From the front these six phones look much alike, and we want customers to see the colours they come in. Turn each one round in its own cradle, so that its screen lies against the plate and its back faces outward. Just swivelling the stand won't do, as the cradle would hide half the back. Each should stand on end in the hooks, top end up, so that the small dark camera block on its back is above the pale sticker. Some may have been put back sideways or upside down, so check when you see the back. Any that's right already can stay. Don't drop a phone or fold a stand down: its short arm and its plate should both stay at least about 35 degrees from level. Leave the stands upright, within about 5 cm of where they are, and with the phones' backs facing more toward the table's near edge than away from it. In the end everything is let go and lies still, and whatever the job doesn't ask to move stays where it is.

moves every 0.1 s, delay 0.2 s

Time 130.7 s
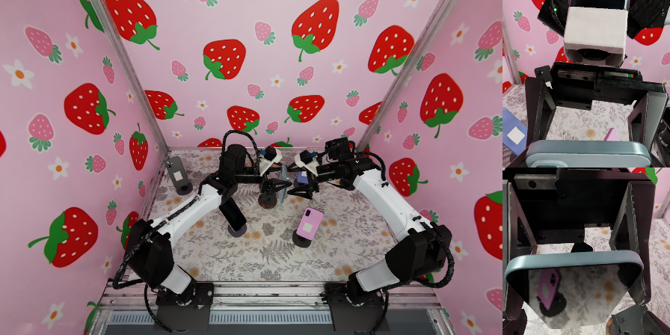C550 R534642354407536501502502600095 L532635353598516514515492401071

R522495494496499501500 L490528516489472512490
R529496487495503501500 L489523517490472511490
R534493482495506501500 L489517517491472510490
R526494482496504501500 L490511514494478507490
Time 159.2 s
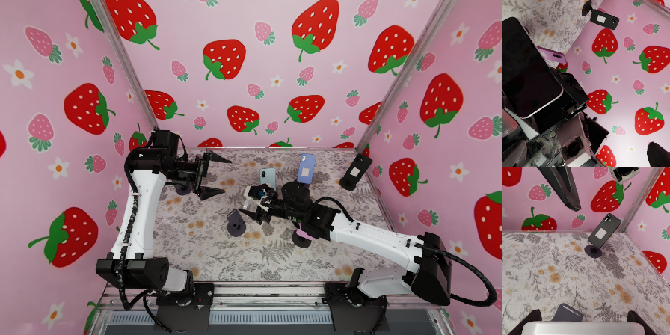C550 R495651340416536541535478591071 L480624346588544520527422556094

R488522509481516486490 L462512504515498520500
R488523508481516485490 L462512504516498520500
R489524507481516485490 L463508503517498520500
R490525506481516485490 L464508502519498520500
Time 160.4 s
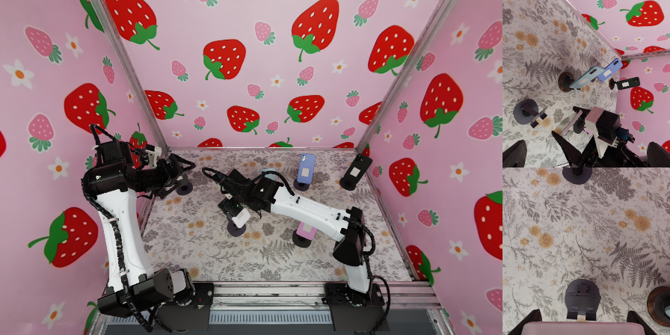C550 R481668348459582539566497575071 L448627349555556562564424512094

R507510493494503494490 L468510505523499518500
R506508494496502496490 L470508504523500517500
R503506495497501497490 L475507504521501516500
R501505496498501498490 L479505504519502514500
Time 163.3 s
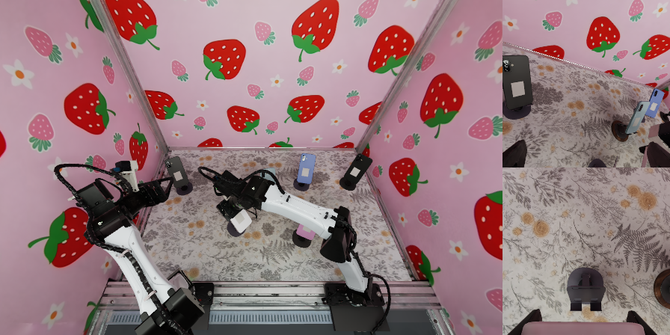C550 R481674347466587536569498572071 L428635348533535588587452487094

R484497520509499509490
R486499522508500509490
R488502522507501507490
R491503518505501505490
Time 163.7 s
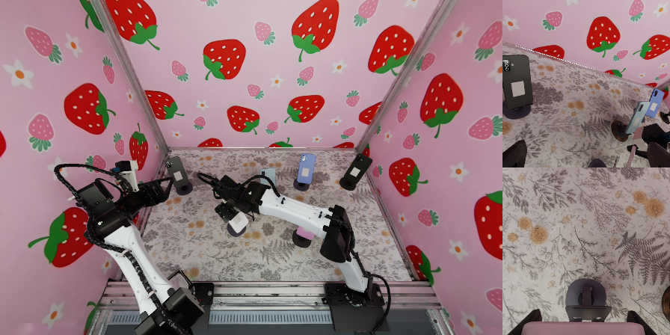C550 R478679350461584539568497573071 L428635348533535588587452487094

R493506514504500504490
R494510511502500502490
R496512509
R497509507502500502490
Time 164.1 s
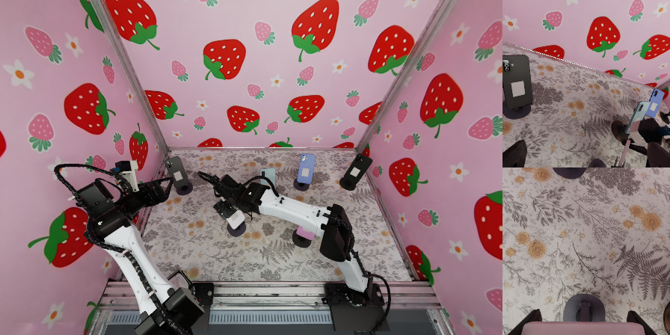C550 R476681353459581542568498573071 L428635348533535588587452487094

R499507505502500503490
R501505503502500502490
R502500502502500503490
R501502500501501502490
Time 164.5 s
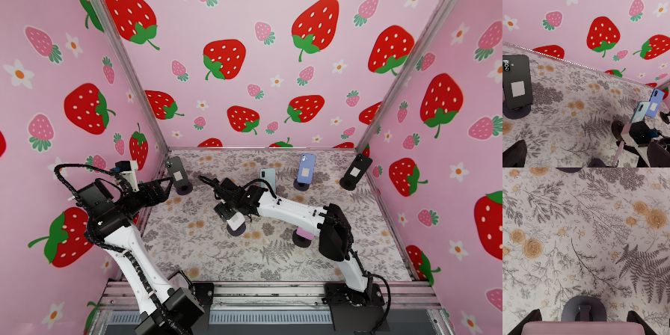C550 R476684353458581542569498573071 L428635348533535588587452487094

R499504498500501501490
R499504498
R499504499
R500504500
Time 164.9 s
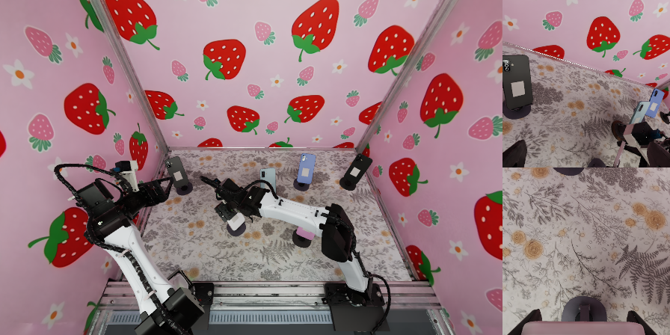C550 R476684353457580542569498572071 L428635348533535588587452487094

R500504500
R500504500
R500504500
R500504500
R500504500
R500504500
R500504500500500500526
R500504500500500500526
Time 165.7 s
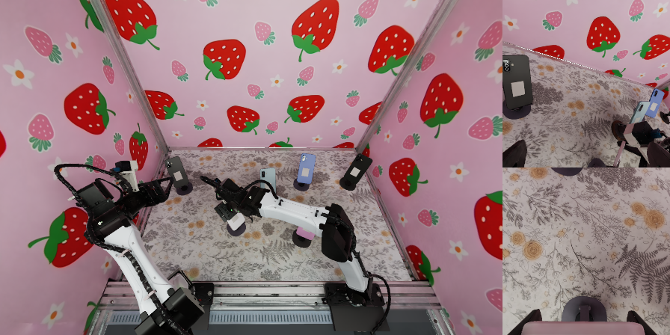C550 R476684353458580543569498572071 L428635348533535588587452487094

R500503500499500499518
hold
R499498500
R499498500
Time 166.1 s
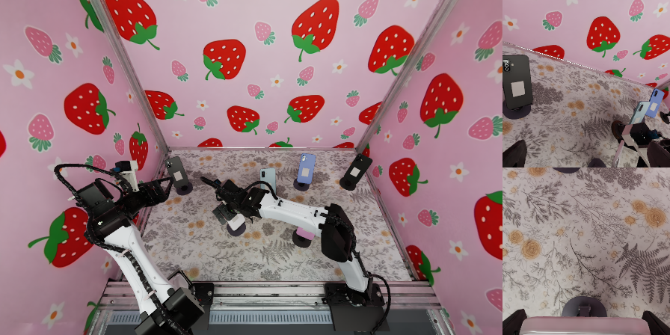C550 R476685354458580543570498572095 L428635348533535588587452487094

R503497497
R507497493498500498500
R511491489498500497500
R513484485
R515467482500499500500
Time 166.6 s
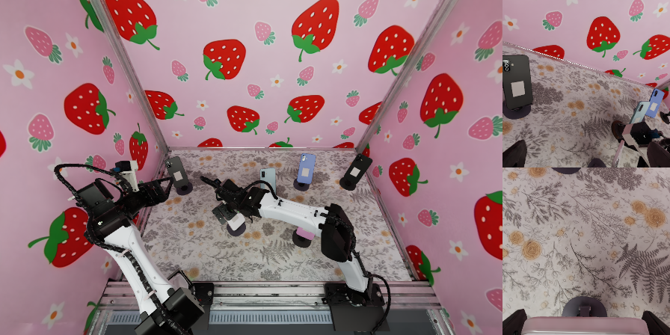C550 R477686353459581542570498571095 L428635348533535588587452487094

R516449480
R520431480502500504500
R522423480502500503500
R522426482
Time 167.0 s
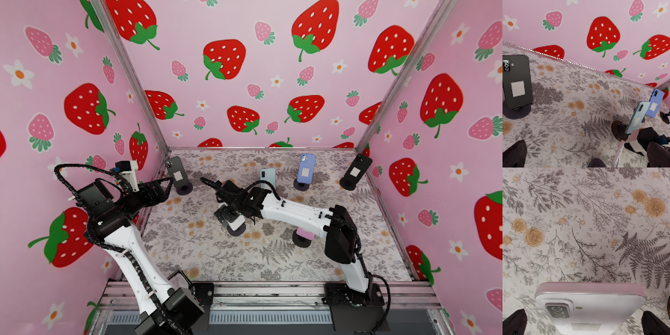C550 R480679348460582541569498572095 L428635348533535588587452487094

R523434483
R522452485
R519466487500500498500
R516481490
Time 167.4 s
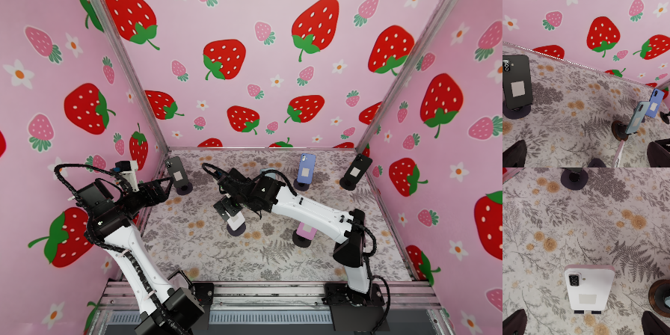C550 R482657345456579543569499572095 L428635348533535588587452487094

R512491492
R510491494
R507489495
R506488496
